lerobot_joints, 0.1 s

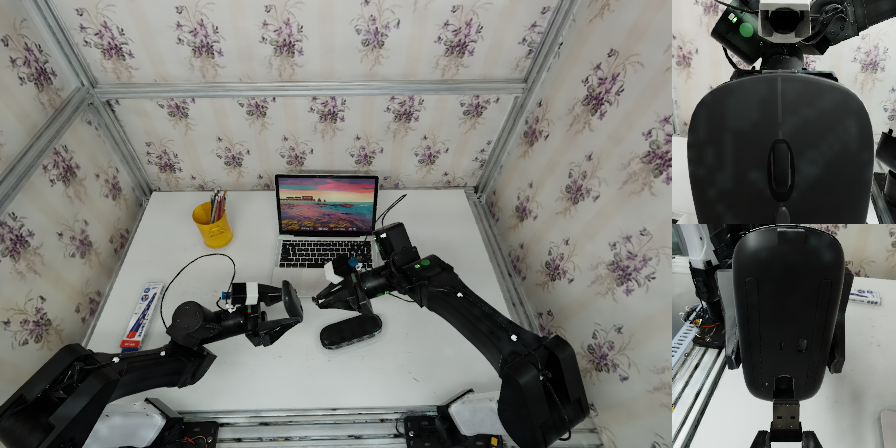R joints 25 79 58 -31 -65 -49, 208 -31 230, -15 93 -34, 99 17 0, 13. L joints -33 77 15 76 47 -12, 196 33 228, 17 -97 16, -98 -17 2, 56. Camera -130 -41 876, 64 -2 -77, -3 -100 1
{"right_j1.pos": 25.1, "right_j2.pos": 79.2, "right_j3.pos": 58.0, "right_j4.pos": -31.0, "right_j5.pos": -64.6, "right_j6.pos": -48.5, "right_grip.pos": 15, "left_j1.pos": -32.8, "left_j2.pos": 76.9, "left_j3.pos": 15.2, "left_j4.pos": 75.6, "left_j5.pos": 46.7, "left_j6.pos": -11.7, "left_grip.pos": 63}

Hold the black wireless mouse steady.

{"right_j1.pos": 25.1, "right_j2.pos": 79.6, "right_j3.pos": 58.0, "right_j4.pos": -31.2, "right_j5.pos": -64.7, "right_j6.pos": -48.5, "right_grip.pos": 0, "left_j1.pos": -32.8, "left_j2.pos": 76.9, "left_j3.pos": 15.2, "left_j4.pos": 75.6, "left_j5.pos": 46.7, "left_j6.pos": -11.7, "left_grip.pos": 51}
